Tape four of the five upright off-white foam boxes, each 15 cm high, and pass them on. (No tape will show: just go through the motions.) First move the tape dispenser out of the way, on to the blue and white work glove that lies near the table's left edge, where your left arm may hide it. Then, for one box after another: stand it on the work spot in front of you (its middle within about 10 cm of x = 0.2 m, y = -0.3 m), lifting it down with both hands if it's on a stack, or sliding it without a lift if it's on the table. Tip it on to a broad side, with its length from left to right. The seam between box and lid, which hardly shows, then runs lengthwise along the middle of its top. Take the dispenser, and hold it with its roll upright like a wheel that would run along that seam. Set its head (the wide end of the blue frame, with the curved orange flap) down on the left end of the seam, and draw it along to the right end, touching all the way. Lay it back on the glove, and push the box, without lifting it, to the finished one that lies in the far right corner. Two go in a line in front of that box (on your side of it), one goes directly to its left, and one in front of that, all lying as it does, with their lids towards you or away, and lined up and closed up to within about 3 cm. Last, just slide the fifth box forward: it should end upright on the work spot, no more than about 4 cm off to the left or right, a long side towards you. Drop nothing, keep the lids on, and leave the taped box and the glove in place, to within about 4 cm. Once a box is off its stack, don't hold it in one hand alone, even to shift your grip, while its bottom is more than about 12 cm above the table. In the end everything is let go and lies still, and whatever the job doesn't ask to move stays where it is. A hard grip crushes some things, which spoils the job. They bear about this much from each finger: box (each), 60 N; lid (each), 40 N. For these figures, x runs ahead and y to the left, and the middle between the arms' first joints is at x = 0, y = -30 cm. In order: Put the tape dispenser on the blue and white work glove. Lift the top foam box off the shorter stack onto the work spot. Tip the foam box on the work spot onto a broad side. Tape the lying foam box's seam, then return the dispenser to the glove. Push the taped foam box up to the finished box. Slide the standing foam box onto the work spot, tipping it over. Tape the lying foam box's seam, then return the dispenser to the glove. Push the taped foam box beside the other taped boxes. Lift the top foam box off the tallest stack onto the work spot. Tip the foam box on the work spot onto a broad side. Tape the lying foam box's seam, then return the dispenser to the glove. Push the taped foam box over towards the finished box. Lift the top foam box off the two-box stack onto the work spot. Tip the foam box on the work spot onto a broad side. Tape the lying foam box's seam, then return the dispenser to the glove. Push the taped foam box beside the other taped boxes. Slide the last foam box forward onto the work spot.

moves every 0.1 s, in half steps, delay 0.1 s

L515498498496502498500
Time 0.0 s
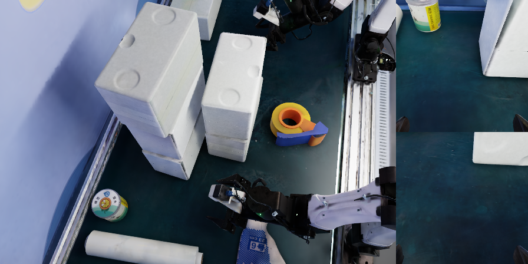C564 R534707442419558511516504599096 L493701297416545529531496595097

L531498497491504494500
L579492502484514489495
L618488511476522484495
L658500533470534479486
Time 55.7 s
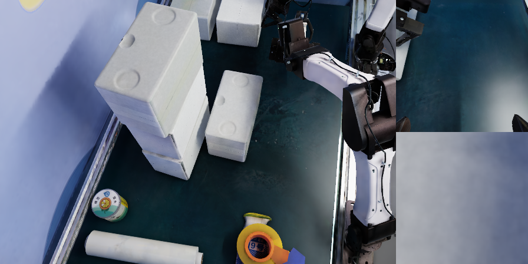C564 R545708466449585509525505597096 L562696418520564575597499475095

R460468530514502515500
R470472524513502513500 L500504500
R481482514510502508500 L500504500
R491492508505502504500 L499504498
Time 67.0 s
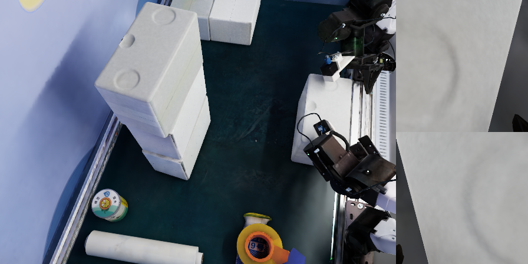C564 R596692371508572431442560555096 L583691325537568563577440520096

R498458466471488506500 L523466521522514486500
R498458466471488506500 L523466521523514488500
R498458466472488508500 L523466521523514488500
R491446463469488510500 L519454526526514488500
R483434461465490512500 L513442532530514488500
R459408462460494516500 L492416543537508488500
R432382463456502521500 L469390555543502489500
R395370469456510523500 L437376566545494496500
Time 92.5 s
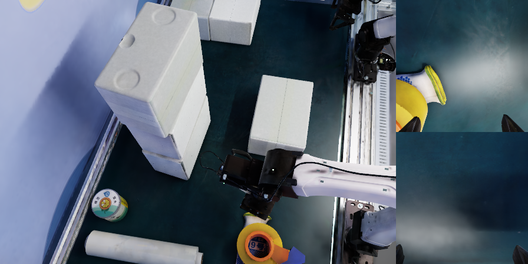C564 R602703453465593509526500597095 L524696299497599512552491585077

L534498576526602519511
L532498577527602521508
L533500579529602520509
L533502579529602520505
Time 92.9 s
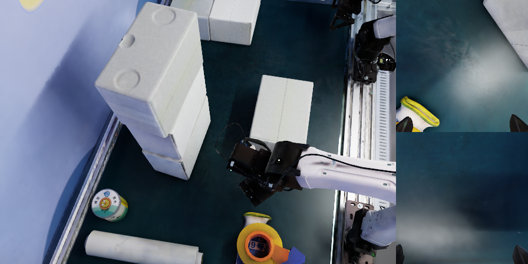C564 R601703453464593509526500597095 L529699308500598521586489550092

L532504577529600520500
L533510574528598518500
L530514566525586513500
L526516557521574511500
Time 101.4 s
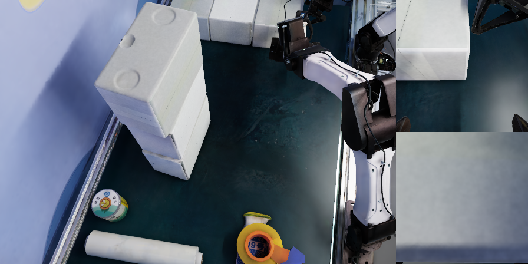C564 R581701460457590513527499596095 L562696418520564574597500474095

R525448427484498501500 L443428420503484482500
R514440413478498502500 L423396390504478476500
R490428409471496506500 L418374377510474470500
R474424410466498510500 L422374372511476469500
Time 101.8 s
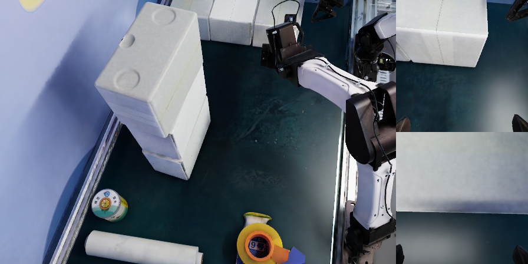C564 R583690452455588512525500597095 L551686407517562577598494483095

R454420416464498514500 L432392370512478466500
R440418420462496515500 L438410369510478463500
R424414425461496517500 L442420366510476463500
R413410430461496517500 L443418365512476462500
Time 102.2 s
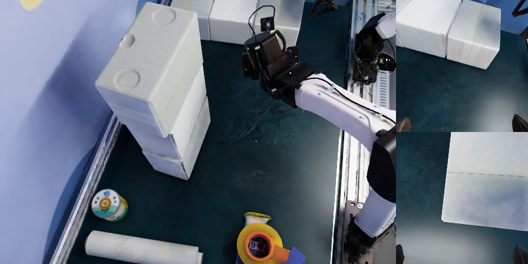C564 R573675441447585498518513598095 L534666387510553584599484499095

R404408426462496519500 L447416363515474464500
R396406426462496519500 L447414363516474466500
R393406423463496521500 L451416363518472465500
R386402425466496521500 L452418365518470465500
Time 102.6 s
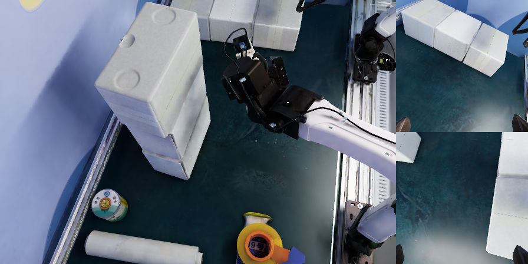C564 R557660429440578481508529595095 L520650365499544590595471515095

R384398422467496523500 L455412365521468466500
R382394418468498525500 L456402367525466468500
R386390416468500525500 L456392370528466473500
R387388415469502526500 L457388371529464475500
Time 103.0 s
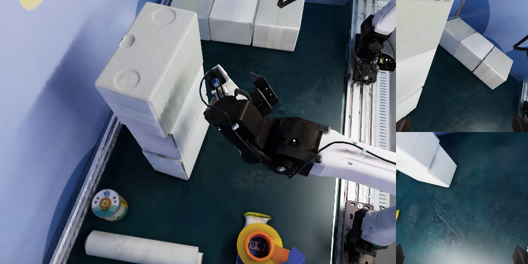C564 R540644415434568468499543590095 L507637342483536592584457533095

R387382418470504528500 L453388376531464474500
R389382421472506530500 L449390381532466473500
R386378428471510533500 L434390392533468474500
R385376431472512534500 L416396404535472473500
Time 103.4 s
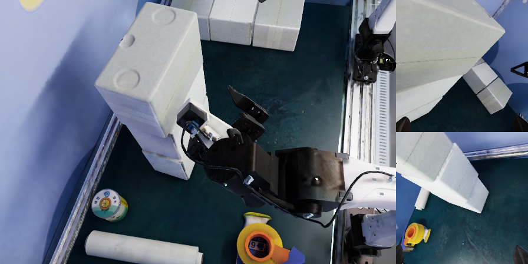C564 R523626399427553457490554584095 L496617319462524589571446545095

R383382434472514534500 L389422433534480471500
R381390438472514534500 L370438455535486473500
R387414448474512530500 L370460492532496480500
R394434456479512527500 L376470517528502485500
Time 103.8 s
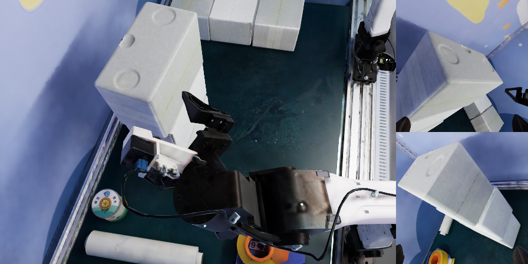C564 R506609386420535452481562576095 L478602308452514587560433544095

R412456466483510522500 L399482535524508492500
R424468470487508520500 L416488551519510497500
R440480476489506516500 L441502556515512498500
R448484481491504515500 L454504555511510498500
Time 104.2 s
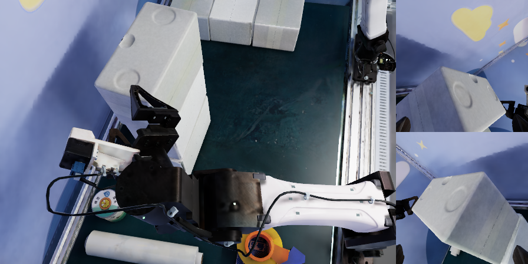C564 R494603378417524450477566571095 L462600312455507589558426535095

R457496480493504511500 L469514545506508498500
R463502479495504510500 L480520539502504499500
R466510476497504507500 L489528535498504497500
R469514477499506506500 L491534534495502496500
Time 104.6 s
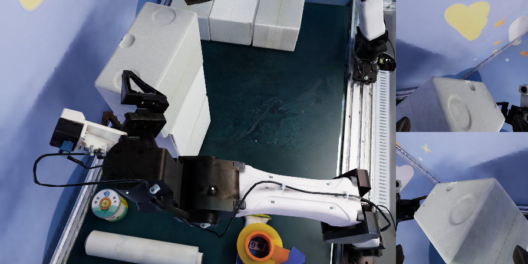C564 R489604373416520449474568569095 L459601320460504591559425530095

R467522478500506504500 L491542531492502495500
R466524479499506503500 L490548530490500495500
R468522483499506503500 L490548525490500495500
R468524487499506503500 L489546524491500494500
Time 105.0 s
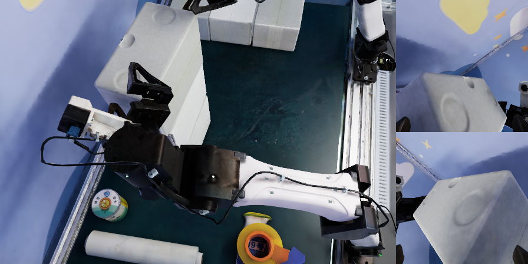C564 R487607368417521449474567569095 L460603325462507592559425530095

R473514495499508506500 L486538516494500494500
R479504501499506506500 L486532511495500496500
R482504505499506506500 L484528505
R483504506498506504500 L486524504
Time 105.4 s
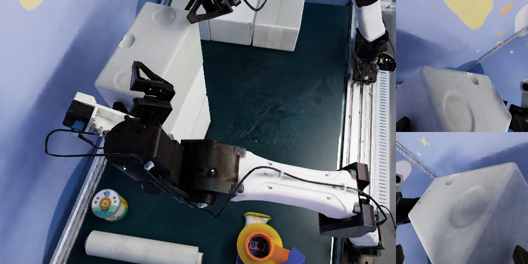C564 R486609366417521449474567569095 L461606327463510592558425532095

R483504506498506504500 L486522504
R483504506499506503500 L486520504
R484506505 L486520504
R488508503 L490514504
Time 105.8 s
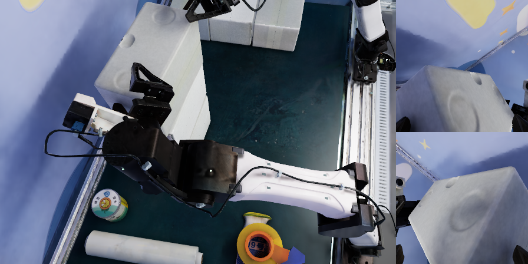C564 R485608366416520450475567569095 L460607327463511592558425532095

R492506503 L496506500
hold
L502496499
L502496499
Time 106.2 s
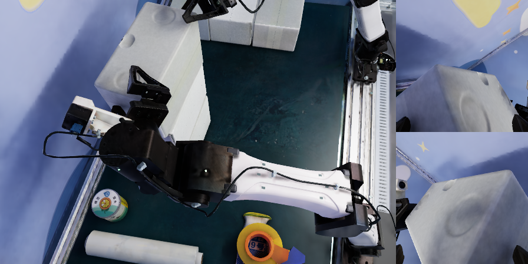C564 R484609367415519451475567570095 L459609327462512592557425533095

R500504500 L502496499
L502496499
L502496499
L502496499
L503496501
L502496499
L502496499
L502496499
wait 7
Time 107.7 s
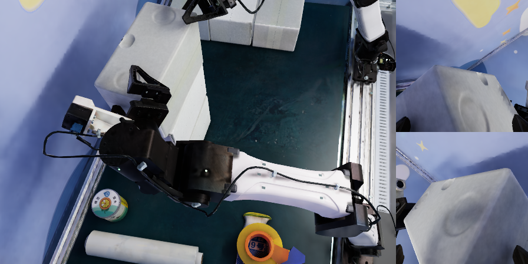C564 R483609367415520451475567570095 L459609327462512592557425533095

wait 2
R506496494 L510498501500502500500
R510496489502496499500 L518498503497504499500
R512496485 L521498503497506499500
R513496483502494499500 L524498501497506499500
R511494484 L523494502498506501500
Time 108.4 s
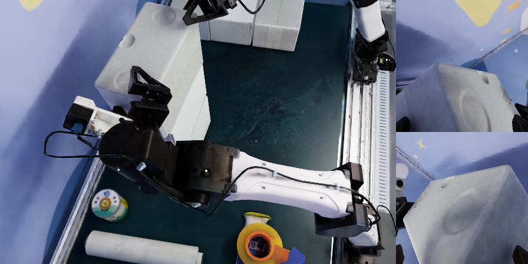C564 R484610366415521451476567570096 L459610328463513592557425533095

R509494487 L520492502
R510494475498490501500 L536488515500512500500
R515494460497484502500 L550484527503520498500
R521496435495476503500 L574478546505532497500
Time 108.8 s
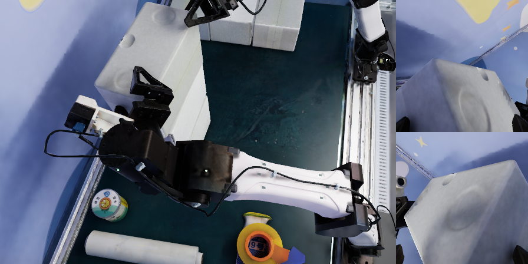C564 R484610365416522450476567570096 L460610328465513593557425532095

R528498414493466504500 L597472564507544493500
R530482417492468510500 L598464561508542497500
R533466420491468515500 L601454559509542504500
R538440422491468523500 L607438558509542511500
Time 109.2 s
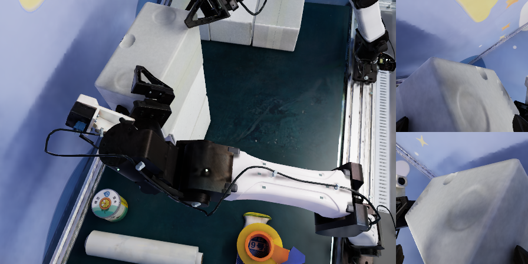C564 R484610365416522450476567570096 L461610328466513593558425532096

R544414423489466531500 L612422557509542518500
R555400425490464532500 L625408556509542518500
R567388427491464534500 L640392556509540518500
R606378431493460533500 L679380551506540517500
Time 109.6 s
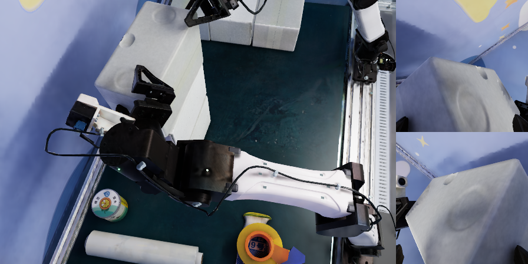C564 R485608365416521450475567570096 L461609328466513593558425532096

R638378434493456530500 L714372547505538516500
R679386439496450524500 L754382543503540512500
R709380441496446524500 L772404541500542507500
R721398441496440519500 L762454540496544498500
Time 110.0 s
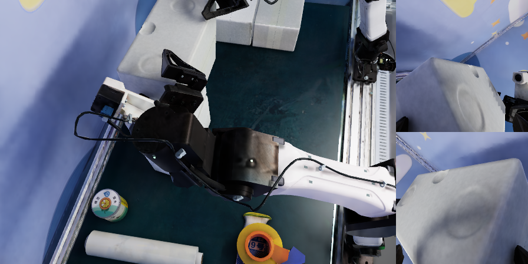C564 R496606366419526448476566571096 L479599328466514593560427532096

R721420441496436517500 L740504540493544485500
R696470436499432506500 L700572544488544470500
R670512433500430496500 L669612547483544459500
R636544424500428488500 L636638551481544455500
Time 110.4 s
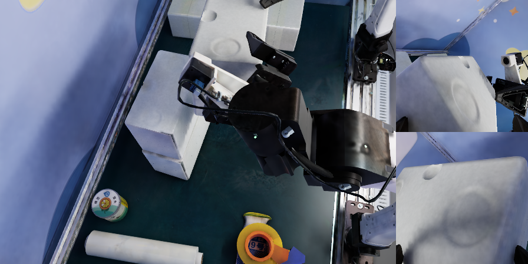C564 R522608369427537442476565572096 L509598329474521594560427532096

R616560417497426483500 L621646554482544452500
R606562417490424485500 L622642551484544456500
R603556416484424486500 L632628549487546461500
R611544421477426491500 L654604545494550468500
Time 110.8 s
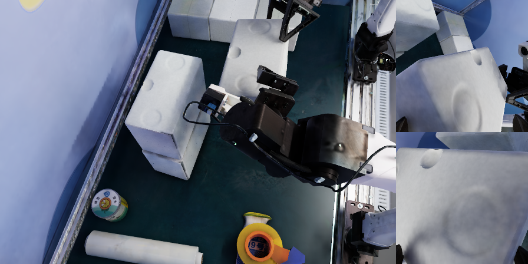C564 R534632369450562440486562577097 L518627332487543589542421544096

R617532424472428494500 L669586543500554474500
R628522426467428497500 L680568538506558480500
R632514428462430500500 L684558533510560482500
R634508427457430506500 L681550528515562486500
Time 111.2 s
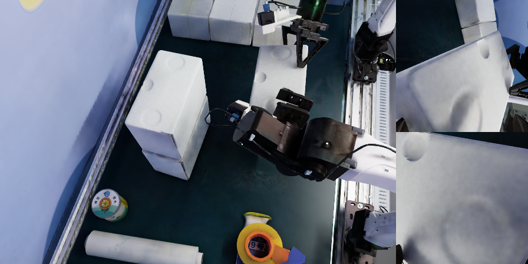C564 R550655371477577440491560580097 L535650334507558581538423552096

R634504427453428511500 L676552524517564489500
R623500429448430519500 L662554521521564492500
R610500431442432525500 L647556519525562494500
R583494433437438535500 L613550518530552495500
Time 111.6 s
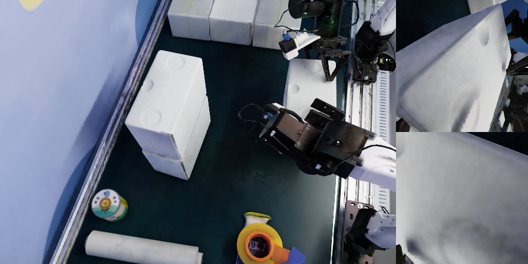C564 R572672372502580440486560579097 L558666334529563572546425548096

R555488437432446543500 L584540520537540498500
R521480444434458546500 L551526520538528500500
R505478452442466543500 L533516519536520501500
R492470458451476535500 L522500519531514500500
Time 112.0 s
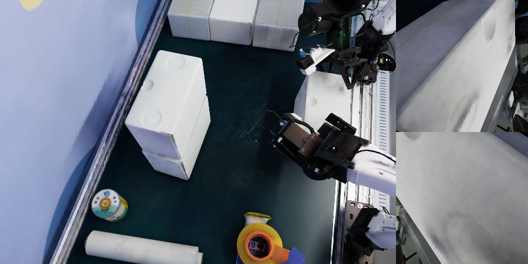C564 R585684371512574434474566570097 L568680332539565565550425544096

R491472463460482527500 L519494519527512497500
R494468464466484521500 L517482520527510497500
R496468464467484519500 L517478523527510497500
R496468464468484518500 L517478523527510497500
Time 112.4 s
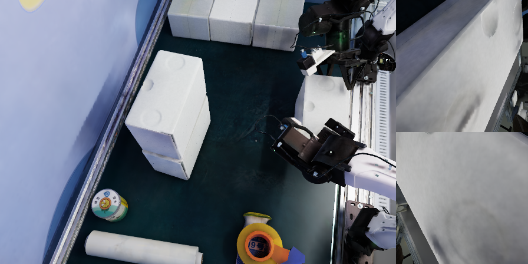C564 R585685371509573432469567567097 L569684331540565565551426544096

R496468464468484518500 L517476523526510496500
R496468464468484518500 L517476523526510496500
R496468464468484518500 L517476523526510496500
R496468464468484518500 L517478523526510496500
R496466464468484518500 L517476523526510496500
R496468464468486518500 L517476523526510496500
R496468464468486518500 L517478523526510496500
R498478489478496507500 L507486503517502497500
R498488515488508496500 L497496483506494498500
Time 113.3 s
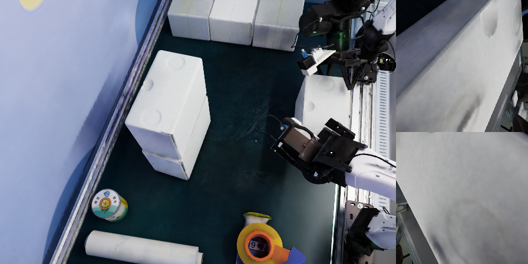C564 R585685371509572432468567567097 L569684331539565565551426544096

R504494521490508495500 L499500477504494500500
R512502523494506494500 L508508471
R536514513492496498500 L539524468502510496500
R549520507488488500500 L563536465502520496500
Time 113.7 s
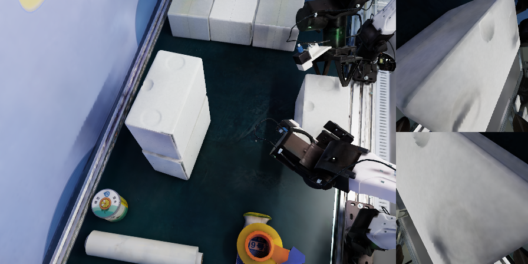C564 R582685374505571430472568567096 L566683329535564568553427542096

R553522502484482505500 L579538464505526497500
R547518499482480509500 L582536465507530496500
R536510496485484510500 L567526472506524494500
R526500496486488509500 L550516478504516491500
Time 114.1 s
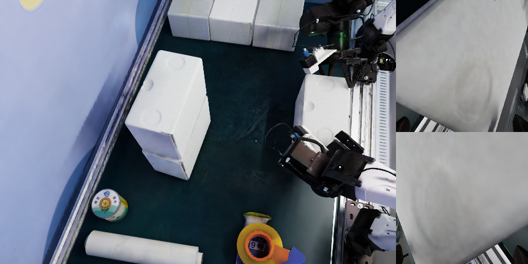C564 R589691376509570429468570564096 L573688325539564566560428535096

R516490495488492507500 L535508485504510491500
R513490494488494503500 L530504488501506490500
R514492496489496502500 L530506488499504487500
R514492496490498499500 L530506488499502487500
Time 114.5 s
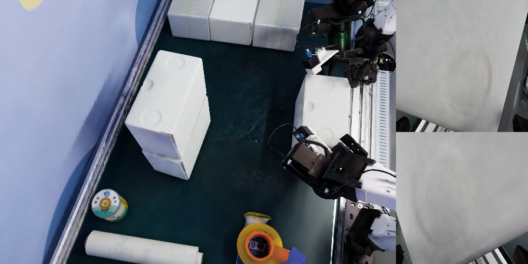C564 R589691376509569428463570561096 L575689325541563566563428530096

R516492495490498499500 L528506487499502487500
R514492496492498498500 L524504490497502488500
R511494498 L515500493497502492500
R506498498 L510500496
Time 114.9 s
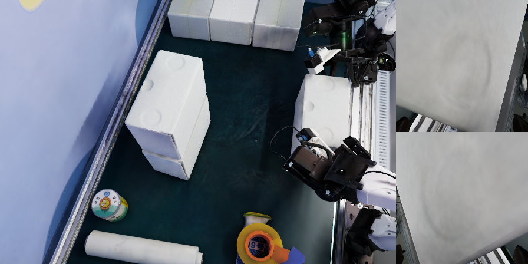C564 R590690375509566425462572559096 L578690324544562565560426530096

R504500500 L503502498
hold
hold
hold
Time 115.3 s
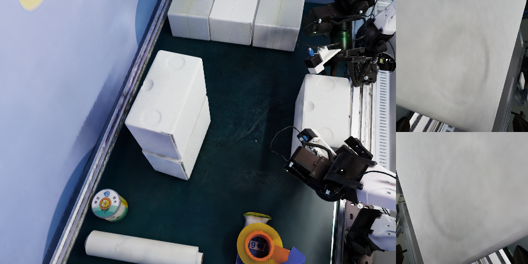C564 R591690375510565425462572557096 L579690323545562564559425530096

R503502493502496499500 L504502507500504500500
R504502483502492499500 L510502512500508500500
R505502478502490499500 L512502516500510500500
R503502475502490499500 L510500520500506500500
R495500482 L501500516
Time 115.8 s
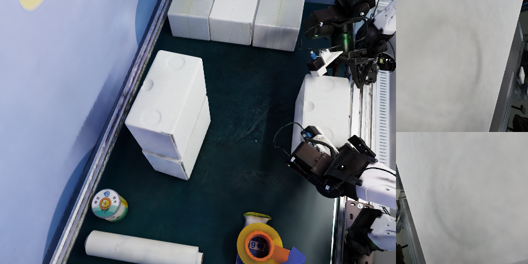C564 R593690373514565425461573556096 L582690324549562561560425527096

R490498488 L494498513
R483488487495498508500 L489492516507498503500
R479482482490496511500 L489484521512500504500
R475468471482494516500 L489472531522504505500
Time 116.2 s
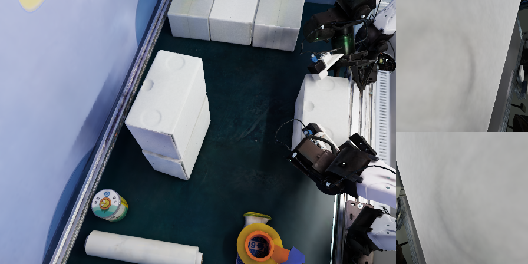C564 R593691372515565425460573555096 L582690325550561561561425525096

R469456463476492522500 L487462539530506507500
R462442462473492524500 L482446542532504506500
R453424463471494525500 L475428547536502505500
R428396465469500529500 L451400554539496509500
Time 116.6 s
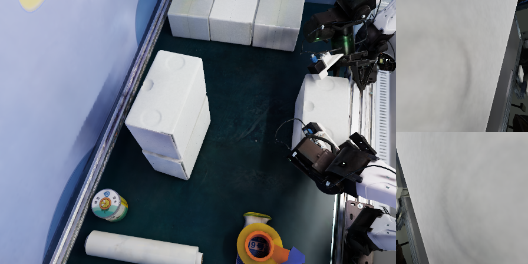C564 R593690371515564425460574554096 L582690326550560562561424524096

R406370467466506533500 L429374564541490509500
R380372474467512535500 L402372574542484511500
R369380476470512535500 L389382579541482512500
R361406479470510535500 L380406583542484514500
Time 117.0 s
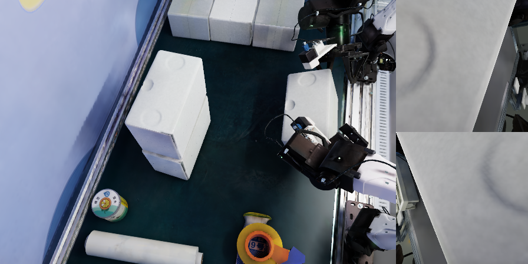C564 R583681373506564424464573558096 L572681329543560567558424531096

R359424478473508536500 L375422583541486517500
R366462478476504537500 L379458581541492519500
R373490478478500540500 L385484580538496523500
R384502477481496541500 L398498574537500524500
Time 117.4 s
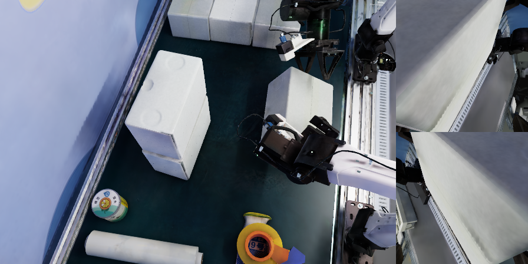C564 R567681377496565424470572563096 L556681334535561572552424539096

R397506472481494538500 L413504569533502522500
R418496467481492533500 L434494560532504520500
R431486466479490534500 L450482555531506519500
R448470462478488533500 L465466550532508517500
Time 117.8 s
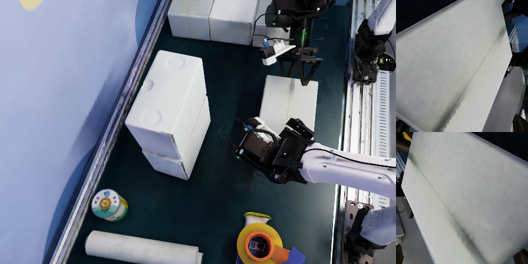C564 R556689379491567426472569567096 L546689338530561573553425541096

R454468461477486531500 L472464549531508516500
R459468457479486530500 L473464548530510517500
R460468459478486528500 L475464547530510517500
R462468458478484528500 L475464547530510517500
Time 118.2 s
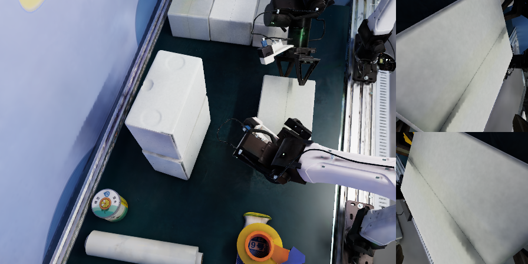C564 R555689380489567426471569567096 L545690338529561574553426541096

R462468458478484528500 L475464547530510517500
R462468458478484528500 L477464545530510517500
R462468458478484528500 L477464545530510517500
R462468458478484528500 L477464545530510517500
R462466458478484528500 L477464545530510517500
R470480472486488523500 L476474534522506517500
R476492484496492519500 L475486520513502518500
R485502510501500516500 L467494497506496517500
R493510533507508512500 L462502474500488519500
R496506545507514512500 L456502457496480517500
R495498553507518512500 L455498443492472510500
R493484552510524515487 L447494432478460502494
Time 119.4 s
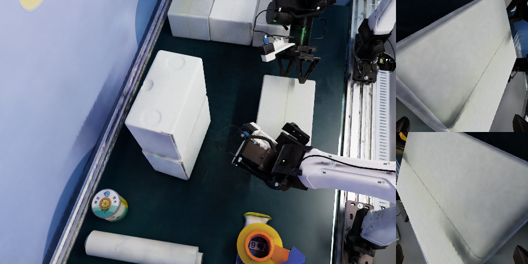C564 R556690383485567427472568568096 L542690334524561575552427543096

R492478550515530516487 L444496422464450492494
R492476550520536516471 L441502407452438483486
R489480550523540514478 L435500397444430479488
R486492549523540509466 L434500388439424479482
